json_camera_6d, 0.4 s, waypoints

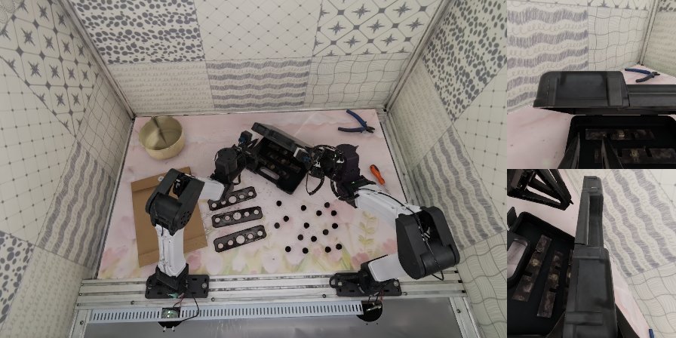R 183 -54 966, -53 -45 72, 42 -87 -24, 31. L 14 -92 1027, 58 -64 50, 81 49 -32, 21. Camera 977, -2 -51 -86
{"right": {"position": [0.183, -0.054, 0.966], "rotation": [-0.736, -0.179, -0.653, 0.425, -0.873, -0.239], "gripper": 0.031}, "left": {"position": [0.014, -0.092, 1.027], "rotation": [0.041, -0.592, -0.805, 0.811, 0.491, -0.320], "gripper": 0.021}}

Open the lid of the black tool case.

{"right": {"position": [0.213, -0.086, 0.972], "rotation": [-0.542, -0.523, -0.658, 0.535, -0.818, 0.210], "gripper": 0.025}, "left": {"position": [0.004, -0.079, 1.019], "rotation": [0.045, -0.593, -0.804, 0.809, 0.494, -0.319], "gripper": 0.020}}
